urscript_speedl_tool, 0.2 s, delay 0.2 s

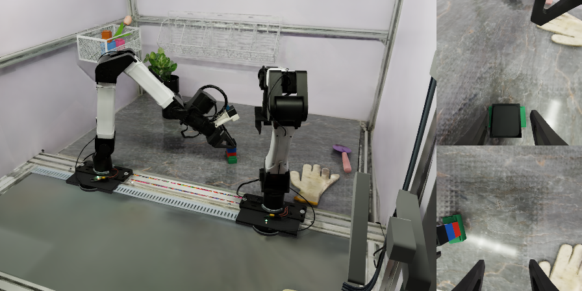R 173 604 1168, 0 94 34, 100 0 -2, 52. L 41 657 1182, 77 63 13, 17 0 -99, 50. Camera 735, 0 49 87, 100 0 0

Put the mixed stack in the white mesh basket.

speedl(in_tool([0.000, 0.000, 0.000, 0.00, 0.00, 0.00]), a=5) # right
rq_move(111) # right
speedl(in_tool([0.005, 0.002, -0.003, -0.02, 0.02, 0.00]), a=5) # left
rq_move(118) # left
